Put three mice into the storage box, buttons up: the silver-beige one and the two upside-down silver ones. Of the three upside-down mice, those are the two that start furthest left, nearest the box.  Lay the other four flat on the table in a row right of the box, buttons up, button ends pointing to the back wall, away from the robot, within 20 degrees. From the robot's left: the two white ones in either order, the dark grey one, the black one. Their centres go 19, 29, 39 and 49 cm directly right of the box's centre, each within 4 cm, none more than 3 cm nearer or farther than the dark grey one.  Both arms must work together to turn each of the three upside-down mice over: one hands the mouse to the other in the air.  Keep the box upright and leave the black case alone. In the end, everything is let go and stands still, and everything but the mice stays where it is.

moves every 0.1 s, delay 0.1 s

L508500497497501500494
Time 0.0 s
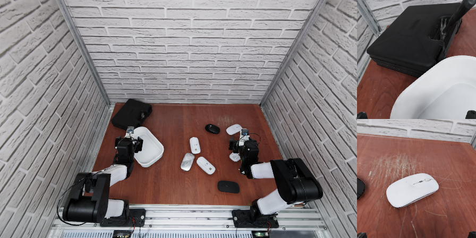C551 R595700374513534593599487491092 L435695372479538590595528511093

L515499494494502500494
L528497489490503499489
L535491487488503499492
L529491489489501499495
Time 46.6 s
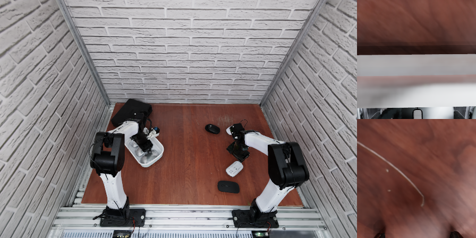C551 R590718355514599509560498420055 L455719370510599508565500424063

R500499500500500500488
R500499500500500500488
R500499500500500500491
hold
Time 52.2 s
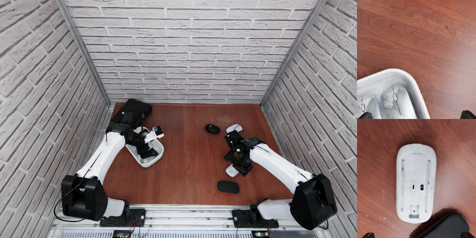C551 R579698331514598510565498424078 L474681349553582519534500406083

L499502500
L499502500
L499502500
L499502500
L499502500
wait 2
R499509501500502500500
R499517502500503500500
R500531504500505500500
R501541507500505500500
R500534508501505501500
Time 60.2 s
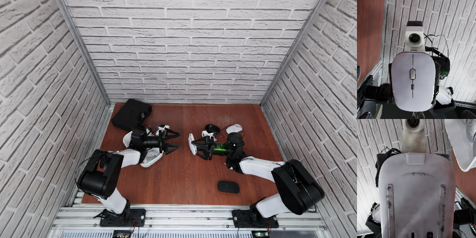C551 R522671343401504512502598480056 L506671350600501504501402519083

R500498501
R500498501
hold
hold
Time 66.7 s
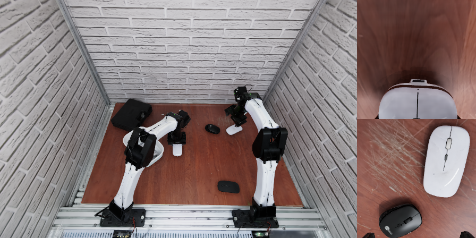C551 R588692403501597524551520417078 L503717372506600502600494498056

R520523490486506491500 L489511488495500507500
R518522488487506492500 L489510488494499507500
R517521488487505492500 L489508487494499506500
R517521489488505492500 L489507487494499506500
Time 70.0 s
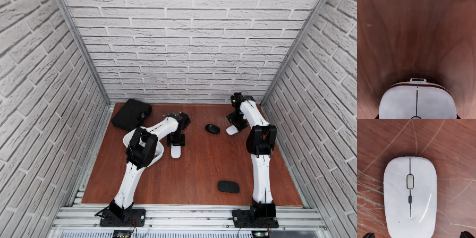C551 R597708402517598507544499410078 L500719370500600498600500499056

R505529509
R503532504497500501500
R502532500495499501500
R501528500495499501500
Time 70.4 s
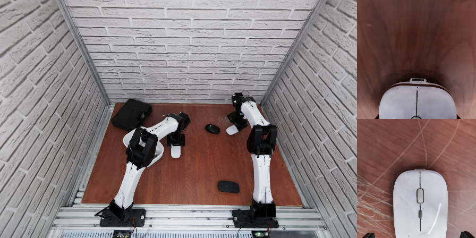C551 R598710404517598510543502410078 L500719370500600498600500499056

R500527499495499501500
R500526499495499501500
R500525499496499501494 L500500500500500500532
R500525499496499501494 L500500500500500500532
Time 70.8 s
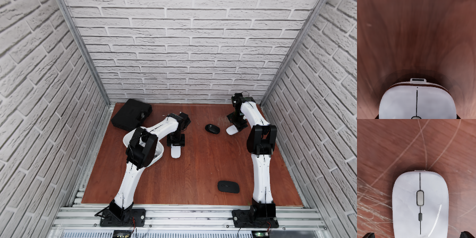C551 R598710404517598510543502410077 L500719369499600498600501499062

R500522499496499501488 L502498502501500499519
R500517498496499501488 L503496504
R499508498498499501488 L503496504
R499499500500500501488 L503496504
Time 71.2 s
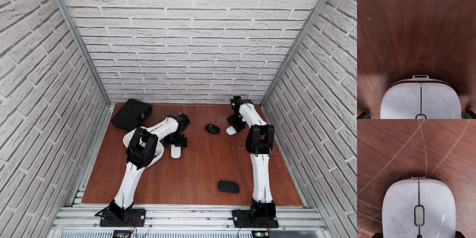C551 R599717404516598506543498410061 L500720369499600497600501499087

R499494501501500500488 L503496504
R499494501501500500488 L503496504
R499494501501500500494 L503496503
R499494502501500500494 L502496503
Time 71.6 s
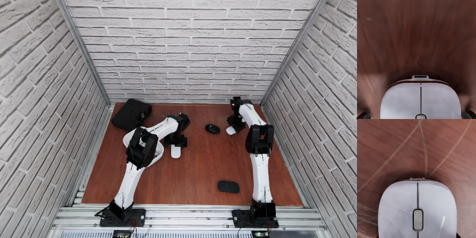C551 R599718404516599505543498410056 L500720369499600497600501499087

R499483502503498500494 L502485503
R500472501503495500504 L502474502
R495453497504490499500 L500453501502500500500
R490433495506485499500 L497438496
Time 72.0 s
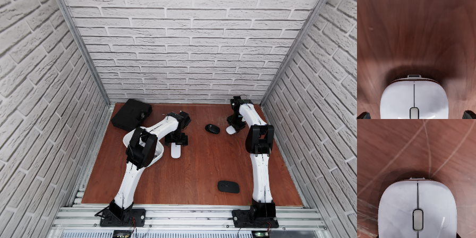C551 R598716404516599506547498412056 L501715371501600500600499499087

R479432490507482499500 L487437490501500501500
R470440485507481499500 L478441485502500502500
R460457479505481499500 L470448480502500503500
R467478483502485499500 L474462485501500503500
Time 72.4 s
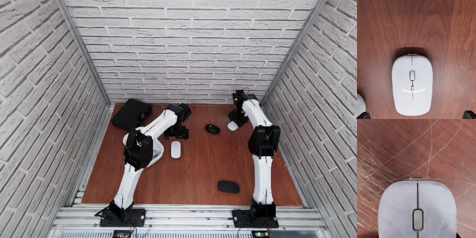C551 R593698400514598514560502420056 L500698370502600503600498499087

R468491486501487500500 L466474485502501503500
R468495486501488500500 L457483484502501503500
R464494481501487500500 L450483483503501503500
R470488486503489500500 L463480491506501501500
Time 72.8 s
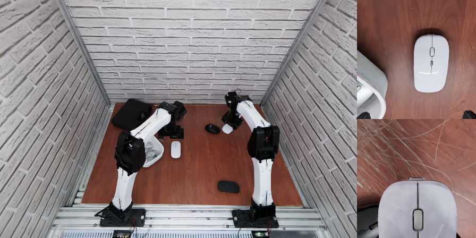C551 R584700395513598512569499428056 L492693365500600502600500499087

R466485488505488500500 L465481493508502500500
R465486487505488500500 L463487491508502501500
R462490482504487500500 L455491487507502501500
R469491486503490500500 L463491493507501501500
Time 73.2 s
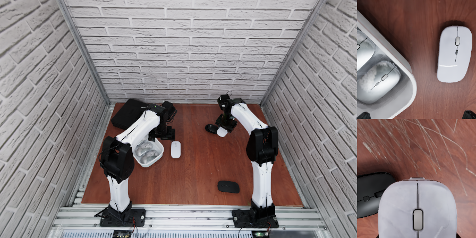C551 R574699389512598513578499437056 L481689361500600506600500500087

R469491486503490500500 L464490495508502501500
R468491486503490500500 L463492493508503501500
R464493481503488500500 L457495488508503501500
R470491484503490500500 L464494491507502501500
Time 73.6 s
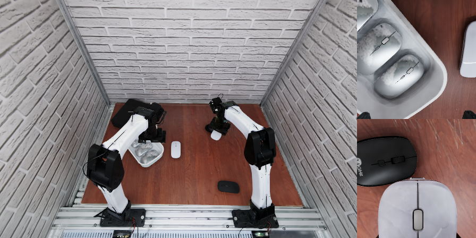C551 R563700385510599513584499446056 L469687358500599511600500500087

R469491484503489500500 L465493492508503501500
R469491484503489501500 L464496492508503501500
R465492480503488500500 L458499487508503501500
R471492483503490500500 L466497491507503501500
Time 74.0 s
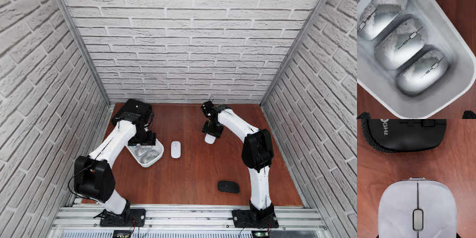C551 R552700378509599514591498458056 L455687353500599517600500502087

R468493483503489501500 L469496492508504500500
R469495483502489501500 L468498492508505500500
R465497480502487500500 L461501487508504500500
R472496484502489500500 L470500490507504500500
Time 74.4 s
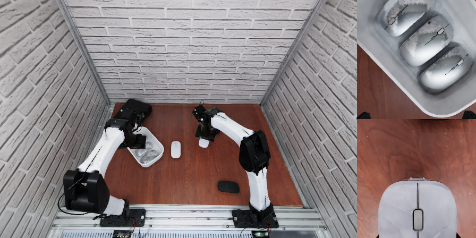C551 R541701373507599515595498469056 L443686350499597522600501503087

R472504484502488500500 L475499493507505500500
R474512485501487500500 L478500494507506500500
R473517484501486500500 L476501493506505500500
R478513488501488500500 L482500494506504500500
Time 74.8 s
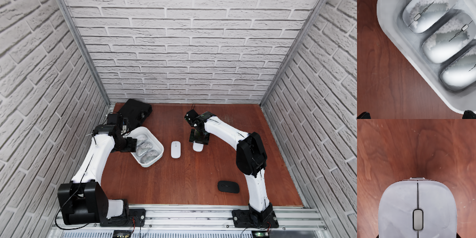C551 R533703368505599516598498481056 L434687347499596526600501503087

R484517492501490501500 L489499497505505500500
R491521496501491500500 L494500498505505500500
R495524497500492500500 L494500497504503500500
R495522498500493500500 L494500497504503500500
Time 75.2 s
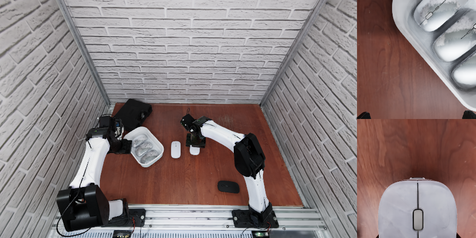C551 R530707366503599517599498490056 L431686346499596529600501501087

R494519499501494500500 L495499498504502500500
R495518498500495500500 L496500499504502499500
R496519497499495499500 L498500499503502499500
R496519497499495499500 L500500499503502500500
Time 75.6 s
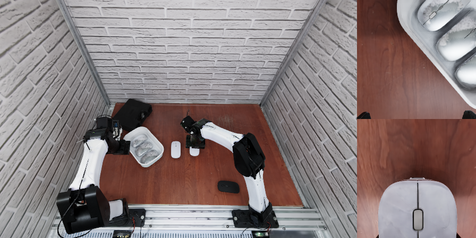C551 R529710367502598518600499495056 L429686346500595530600500500087

R497520496499496499500 L501500499503502500500
R498521495499496499500 L501500499503502500500
R498518495499497499500 L501500499503502500500
R498515496499497499500
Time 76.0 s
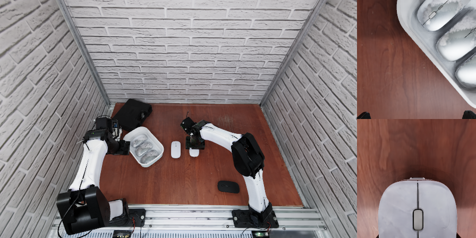C551 R529713367501598518600499497056 L429687345500595531600500499087

R497512496
R498511496
R499511495
R499511495
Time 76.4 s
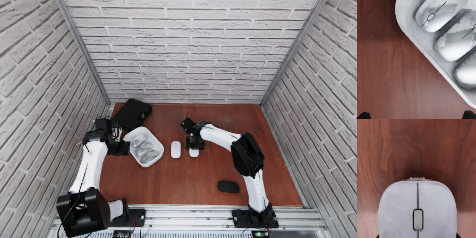C551 R529714367501598518600500498056 L429686346500595533600500498087

R499510495
R499506496
R499502498
hold
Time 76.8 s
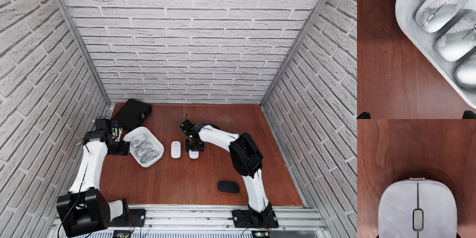C551 R528717366502599517600498499056 L429686346500595533600500498087

hold
hold
hold
R500499500500500500525
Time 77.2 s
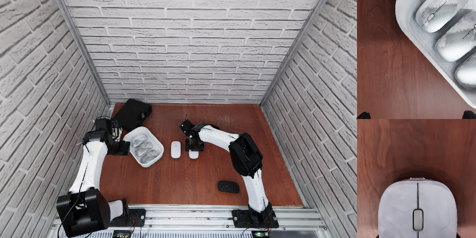C551 R528717366502599517600498499056 L429686346500595533600500498087

R500499500500500500525
R500499500500500500515
hold
hold
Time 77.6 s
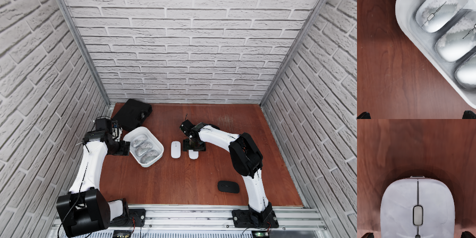C551 R528717366502599517600498499080 L429686346500595533600500498087

hold
R500487500500497500500
R500475500499495500500
R504460495499487499500
R508448490499481499500
R517450480499476499500
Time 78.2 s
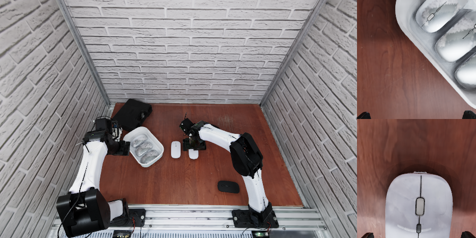C551 R528712365502599515600497509080 L429686346500595533600500498087

R523453474499474499500
R527465468498472499500
R530478465497471497500
R532488463496471497500
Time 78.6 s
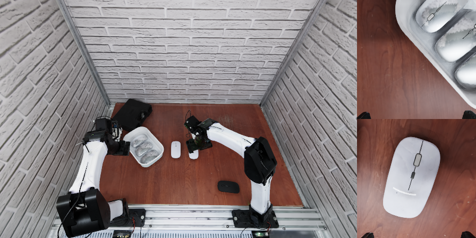C551 R535701356499599514593496536080 L429686346500595533600500498087

R532491464496472497500
R531490465497472499500
R529489466498471500500
R520490477499479501500
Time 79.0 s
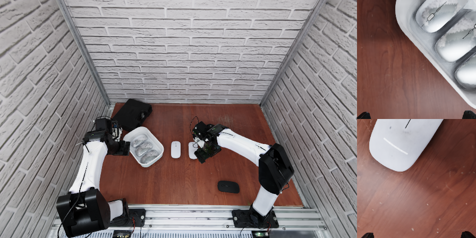C551 R545700344500600508580495560080 L429686346500595533600500498087

R520491478499479500500
R522494475499478500500
R519495478499483500500
R520493476499481501500
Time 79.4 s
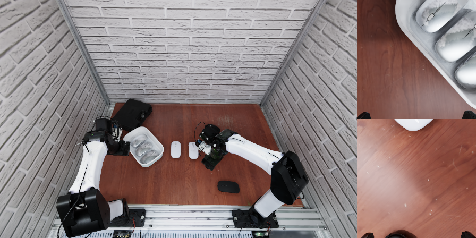C551 R552699336500600506566495575080 L429686346500595533600500498087

R522492474499478501500
R519495478498483500500
R521494474498481500500
R522495471497479500500
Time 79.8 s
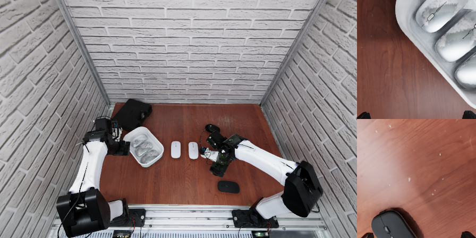C551 R557698331500600506551495586080 L429686346500595533600500498087

R519497475497483500500
R520496475497483499500
R518496477497483500500
R520498474497484499500
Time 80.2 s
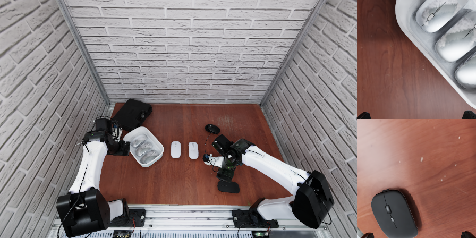C551 R562698324500600504535496594080 L429686346500595533600500498087

R515497479497488500500
R512497482497489500500
R511498484497491500500
R512499483497492500500
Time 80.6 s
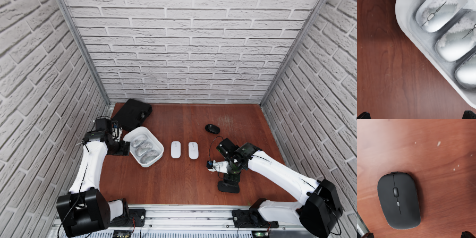C551 R566698320500600503523497597080 L429686346500595532600500498087

R511498484497493500500
R510498485497494500500
R508498488497496500500
R508499488497496500500
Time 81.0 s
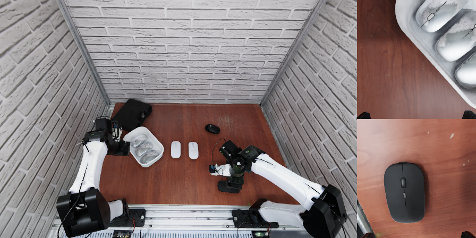C551 R568697317501600503517497599080 L429686346500595532600500498087

R508498488497496500500
R509499487497496500500
R507498489497497500500
R505499491
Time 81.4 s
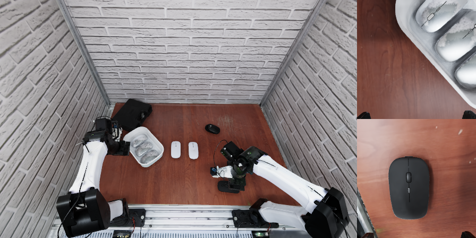C551 R569697316501600502512498599080 L429686346500595532600500498087

R504499493
R504499493
R503499493
R503499493
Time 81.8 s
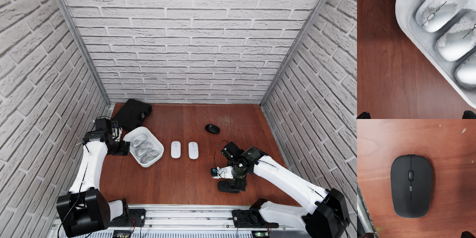C551 R570697315501600502511498599080 L429686346500595532600500498087

R503499494
R502499496
R501500497
hold
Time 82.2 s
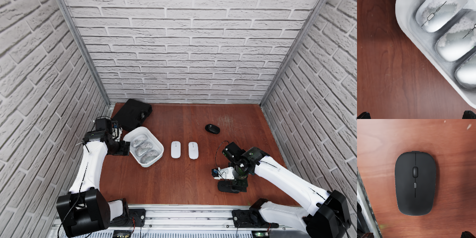C551 R571697314501600500511500599080 L429686346500595532600500498087

hold
hold
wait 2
R499509501
R498518501501501500500
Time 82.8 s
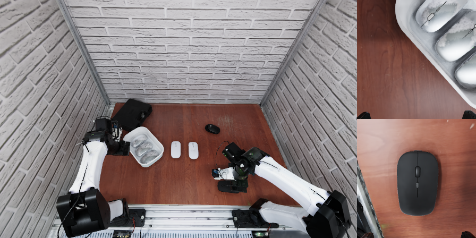C551 R571697313501600499511501599080 L429686346500595532600500498087

R497531502
R495538506502502501500
R494533509503502502500
R492531511504502502500
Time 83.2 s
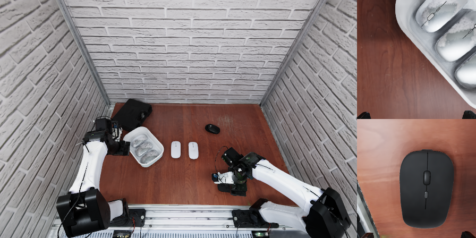C551 R573708311503600496512504599080 L429686346500595532600500498087

R491530513505502503500
R492526511504502502500
R493521510503501502500
R493511511504501502500
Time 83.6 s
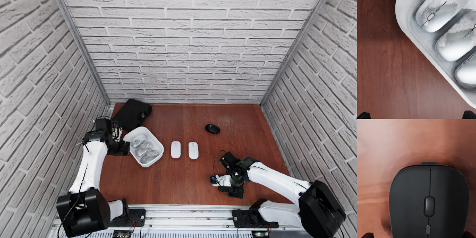C551 R572716311503600497513502599080 L429686346500595532600500498087

R493506509503501502500
R495503507
R496503505
R497503503501501500494
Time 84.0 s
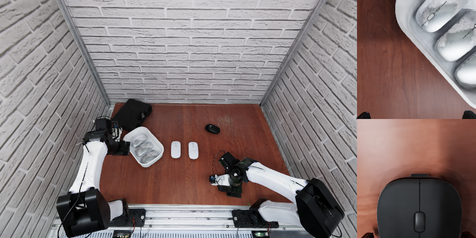C551 R571717313501600499513500599080 L429686346500595532600500498087

R498503503501501500494
R498502502501501500488
R499501501500500500488
R500501500500500500488
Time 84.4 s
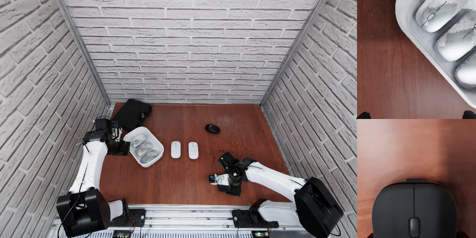C551 R570718314501600500514500599065 L429686346500595532600500498087

R500500500500500500488
R500500500500500500488
R500500500500500500488
R500500500500500500494
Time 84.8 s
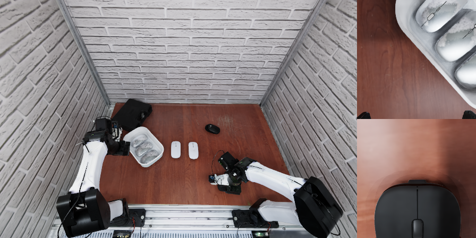C551 R570718314501600500514500599056 L429686346500595532600500498087

R500500500500500500494
R500488500500502500494
R500476500500505500504
R498458505500512500500
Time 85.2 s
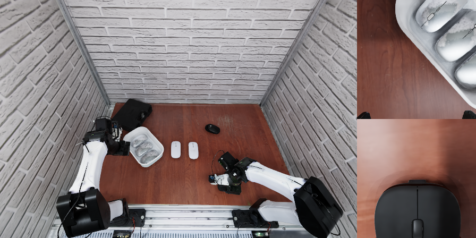C551 R571717313502600499515501599056 L429686346500595532600500498087

R496443512501518501500
R494449520501523500500
R495462522499527499500
R497479525496529498500
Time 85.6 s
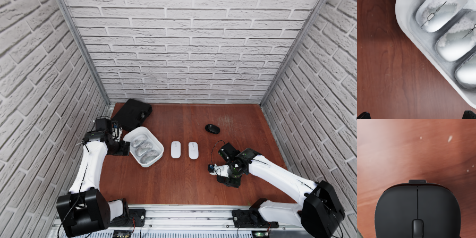C551 R566702320498600503532497595056 L429686346500595532600500498087

R496488529496530498500
R493491535498530499500
R489492539500530500500
R488493542501530500500
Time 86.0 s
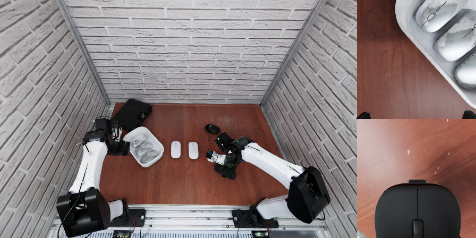C551 R564700331501600499558500582056 L429686346500595532600500498087

R488495543501530500500
R488495544501530501500
R489495544501531501500
R489496544501531501500
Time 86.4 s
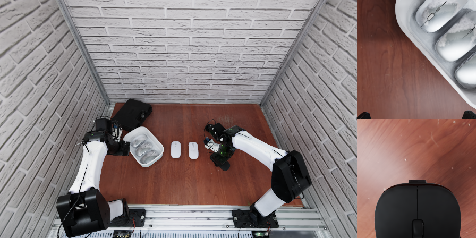C551 R559700344501600499578499562056 L429686346500595532600500498087

R489497542501531500500
R490501540500530500500
R491504538500531500500
R493511535500531500500
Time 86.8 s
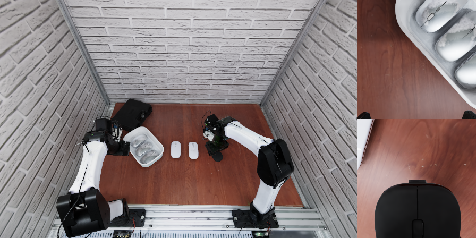C551 R554702357501600500593499538056 L429686346500595532600500498087

R495516531500529500500
R498512522500522500500
R499513517501518500500
R500512514503514500500
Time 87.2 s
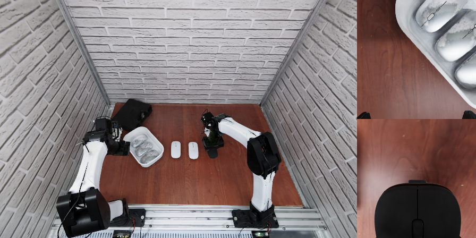C551 R553708362502600497599499516056 L429686346500595532600500498087

R500513514503512501500
R501515512503509500500
R502516508501508500500
R503512506501506499500
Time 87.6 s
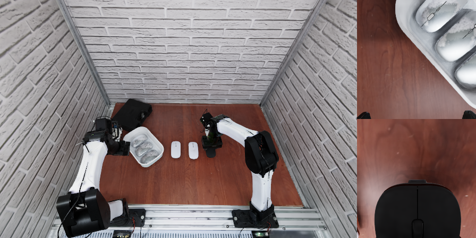C551 R552712364501600499600499507056 L429686346500595532600500498087

R504510506501505499500
R504510505501504500500
R504511505500504499500
R504513504500504499500
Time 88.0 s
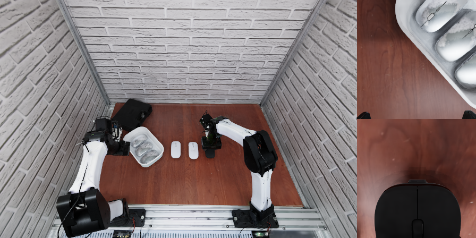C551 R551714365501600500600499503056 L429686346500595532600500498087

R504511504500504499500
R505507504501503499500
R504504505
R504503504
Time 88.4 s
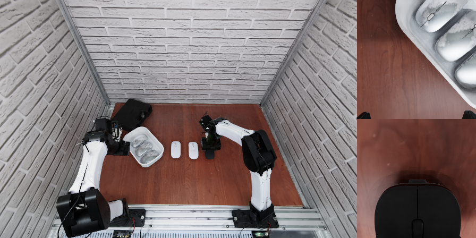C551 R551716365501600499600499501056 L429686346500595532600500498087

R504502504
R505502503
R504502503
R504502502
R502502501
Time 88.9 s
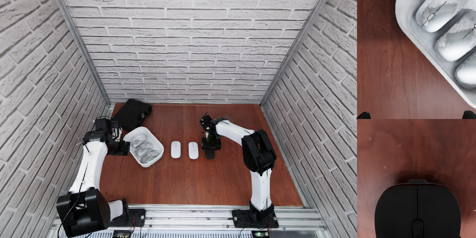C551 R552717365501600499600499500056 L429686346500595532600500498087

hold
hold
hold
hold
